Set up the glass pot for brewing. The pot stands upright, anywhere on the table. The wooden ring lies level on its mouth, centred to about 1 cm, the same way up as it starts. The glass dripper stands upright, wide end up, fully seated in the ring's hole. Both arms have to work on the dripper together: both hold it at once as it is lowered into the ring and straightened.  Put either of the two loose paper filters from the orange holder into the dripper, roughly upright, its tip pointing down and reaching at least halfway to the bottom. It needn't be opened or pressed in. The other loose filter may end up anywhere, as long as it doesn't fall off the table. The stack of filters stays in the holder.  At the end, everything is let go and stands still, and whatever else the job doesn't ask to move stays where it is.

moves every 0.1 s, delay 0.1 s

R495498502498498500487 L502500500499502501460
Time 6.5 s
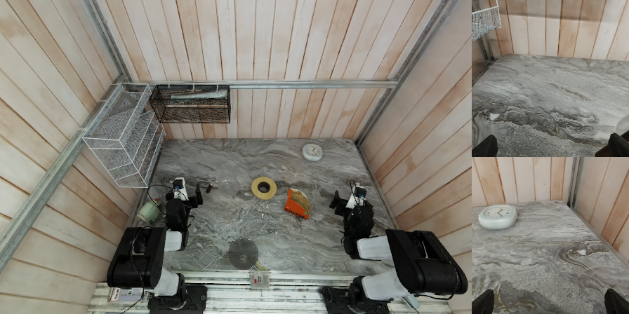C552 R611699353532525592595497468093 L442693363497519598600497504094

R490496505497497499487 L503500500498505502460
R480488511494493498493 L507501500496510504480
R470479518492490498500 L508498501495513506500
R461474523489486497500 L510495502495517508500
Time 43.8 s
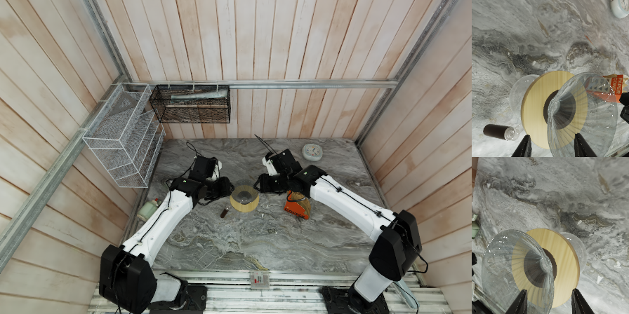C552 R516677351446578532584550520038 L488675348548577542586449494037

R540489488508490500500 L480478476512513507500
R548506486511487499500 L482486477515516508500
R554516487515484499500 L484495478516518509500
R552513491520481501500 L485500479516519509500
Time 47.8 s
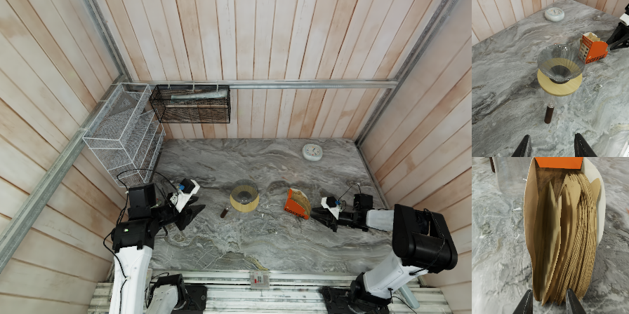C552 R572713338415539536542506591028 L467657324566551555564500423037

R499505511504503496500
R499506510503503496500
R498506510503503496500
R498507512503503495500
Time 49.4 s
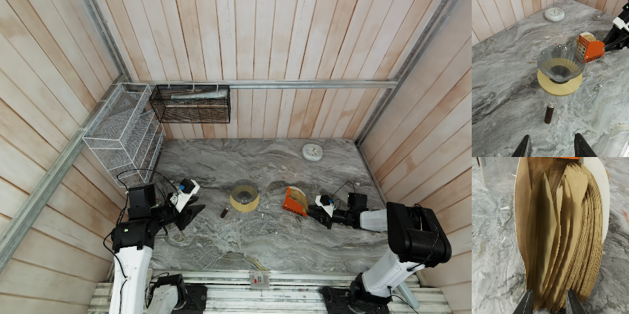C552 R570716343418541540544502590028 L467656324566551555564500423037

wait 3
R502498498
R504497497501501500500
R507495497501502500500
R508494497501503500500
R508490502503502500500
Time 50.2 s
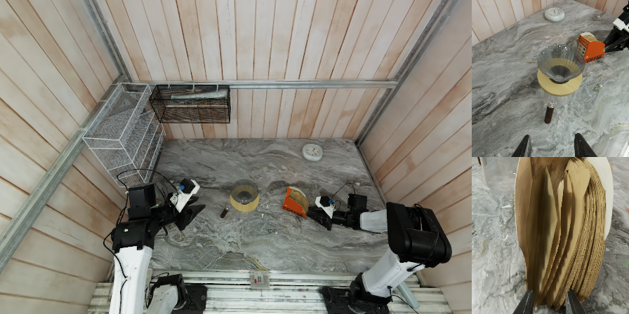C552 R570716341418541540545503589028 L467656324566551555564500423037

R507489505504502500500
R505490507504501500500
R505490508504500499500
R504490508504500499500
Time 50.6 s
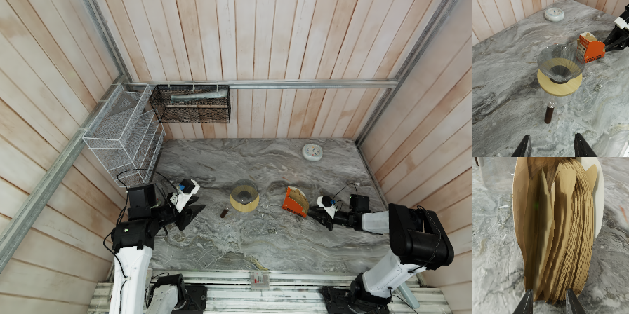C552 R571716341419541541546503589028 L467656324566551555564500423037

R504490508504500499500
R504490508504500500500
R504490508504500500500
R504490507504500500500
R504491507504500500500
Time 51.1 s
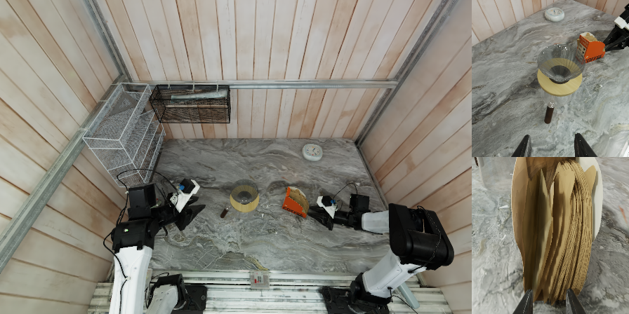C552 R571715342419541541546503589028 L467656324566551555564500423037

R503492506504500500500
R501494503
R500495501
R500497500
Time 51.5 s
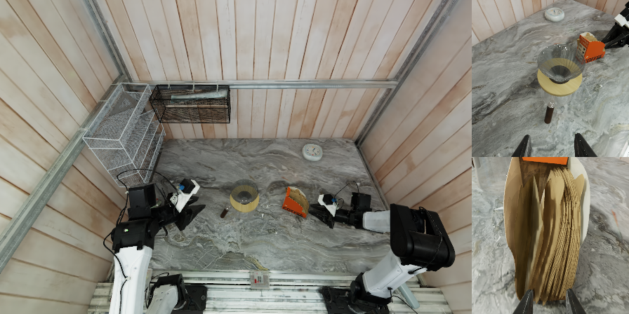C552 R572714343419541543547500588028 L467656324566551555564500423037

R500498500
hold
hold
hold
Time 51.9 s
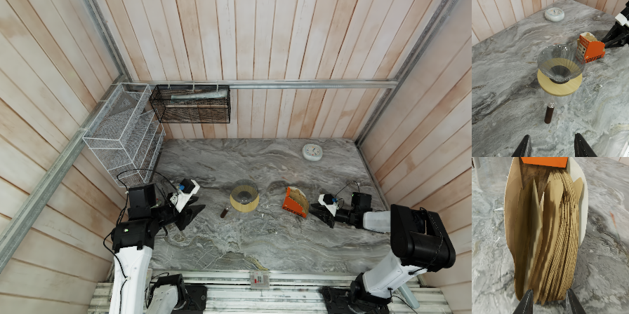C552 R572713344419540543547499588028 L467657324566551555564500423037

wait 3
R497502499
R495503499499499500500
R494504500498498500500
R494505501
R492506501498497500500
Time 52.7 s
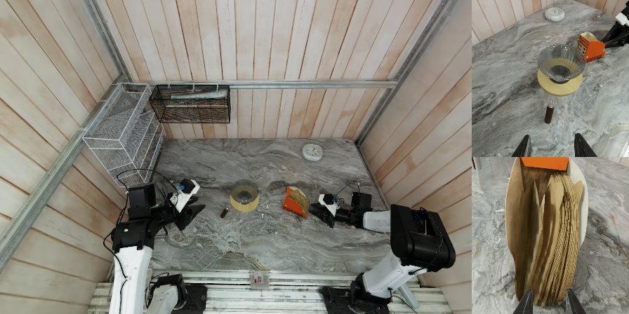C552 R572713344419539543546499589028 L467657324566551555564500423037

R491509500497497500500
R492510500496497500500
R492511499496498500500
R492510499496498500500
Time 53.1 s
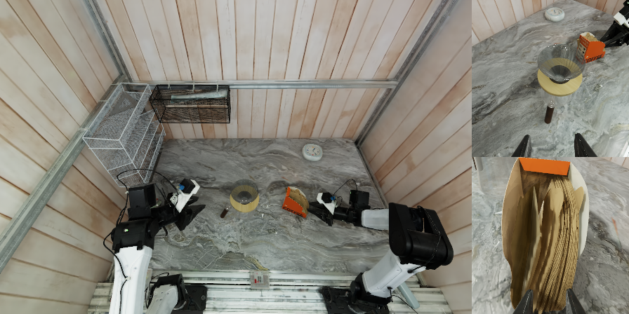C552 R571713345418539541544498590028 L467657324566551555564500423037

R492511498496498500500
R493510500497498500500
R494510500497498500500
R495509499497499500500
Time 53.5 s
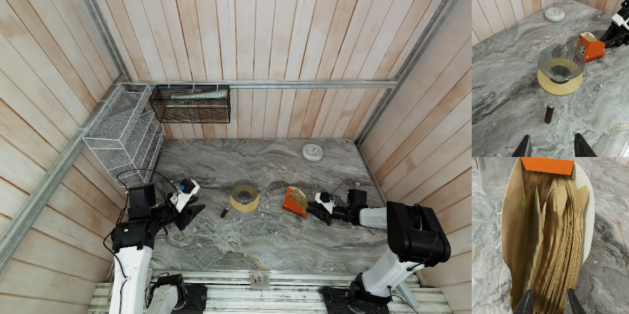C552 R569713345417540539542499591028 L467657324566551555564500423037

R496509498497499500500
R496509497497499500500
R496509497497499500500
R496509497497499500500
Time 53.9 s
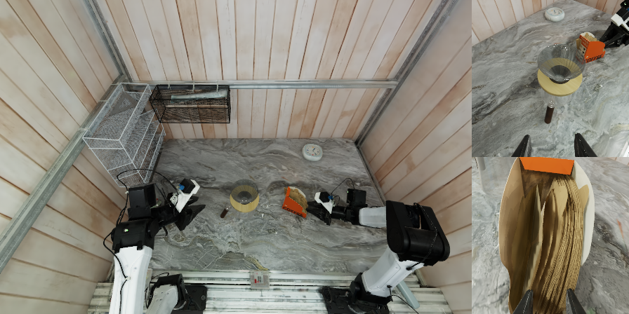C552 R569714346417540539542499591028 L467657324566551555564500423037

R497507498
R498505498
R500503500
hold
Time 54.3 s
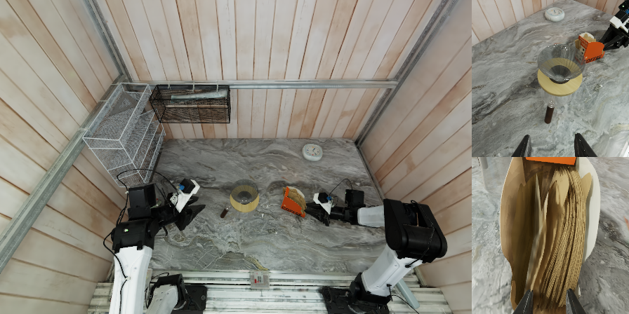C552 R568715345416540537541501591028 L467657324566551555564500423037

hold
hold
hold
R500500501500500499494
R499500501500500499494
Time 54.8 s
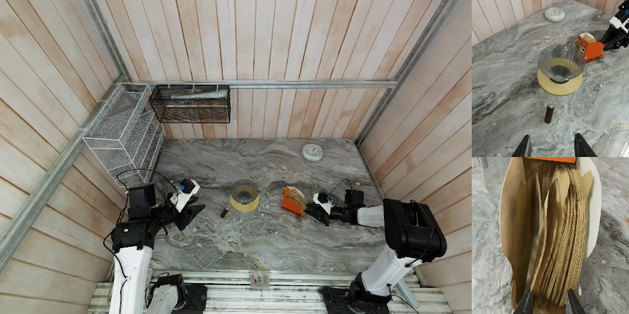C552 R568716345416540537541502591027 L467657324566551555564500423037

R498499501
R498500500
R498500500500500499491
R500499500500500499491
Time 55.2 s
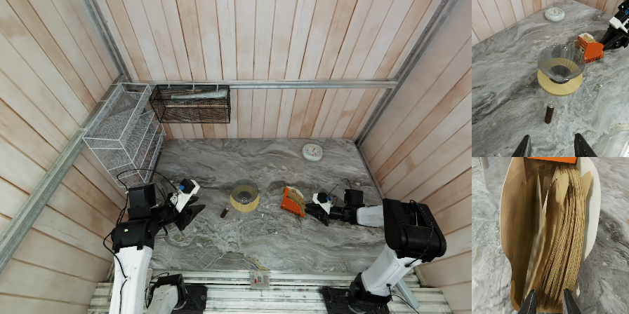C552 R567715345416540536540501592021 L467657324566551555564500423037

R500499501500500499495
hold
hold
hold
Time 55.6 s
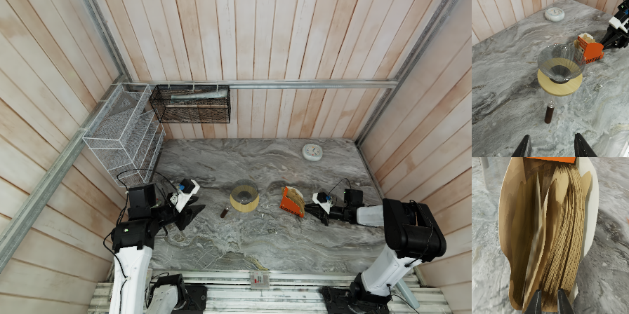C552 R567715345416540536540501592014 L467657324566551555564500423037

R500500500500500500494
R500499500501500500494
hold
hold
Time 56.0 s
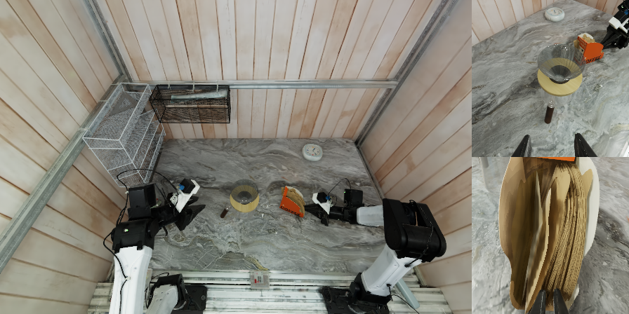C552 R567716345416541536540502592008 L467657324566551555564500423037

hold
hold
hold
hold
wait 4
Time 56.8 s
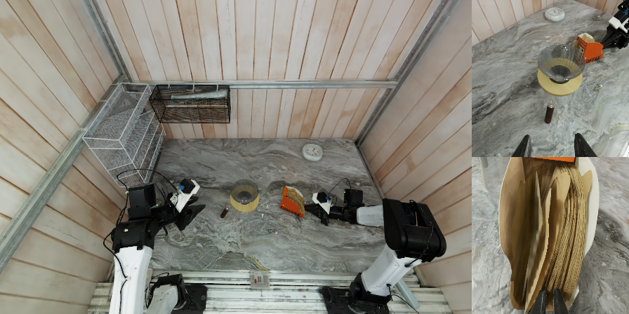C552 R567715345416540536540501592008 L467657324566551555564500423037

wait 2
R502495497
R503490496
R505484494
R507482493
